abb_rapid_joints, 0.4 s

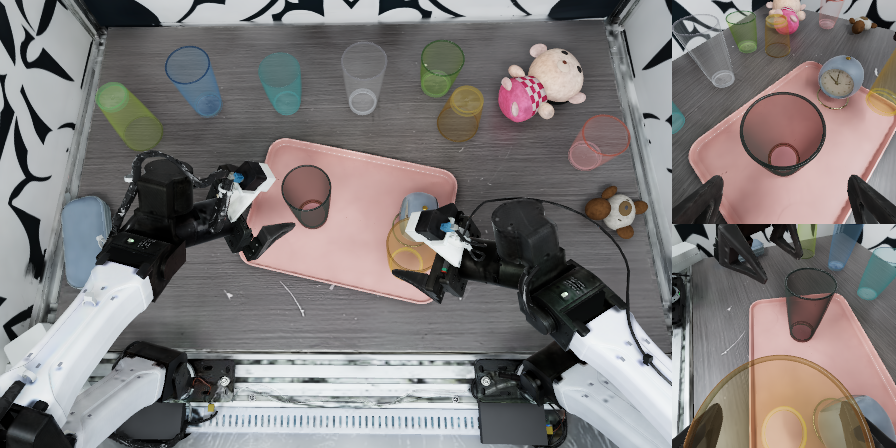R joints 31 50 30 -17 -33 -23, 191 -87 176, 31 81 -50, 94 -35 2, 81. L joints -15 65 34 -10 37 28, 271 127 157, 43 -74 -52, -87 -50 0, 90. Camera 2 1 873, 31 3 -95, 0 -100 -3
T_ROB_R: MoveAbsJ [31.2,49.8,29.9,-16.5,-32.6,-22.7], vmax, fine, tool0;
T_ROB_R: g_MoveTo 80.8;
T_ROB_L: MoveAbsJ [-15.2,64.6,34.2,-9.7,37.3,27.6], vmax, fine, tool0;
T_ROB_L: g_MoveTo 90.0;

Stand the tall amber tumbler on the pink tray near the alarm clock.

T_ROB_R: MoveAbsJ [27.6,49.1,26.4,-15.9,-37.6,-26.2], vmax, fine, tool0;
T_ROB_R: g_MoveTo 74.7;
T_ROB_L: MoveAbsJ [-16.1,66.0,35.0,-6.6,37.6,26.8], vmax, fine, tool0;
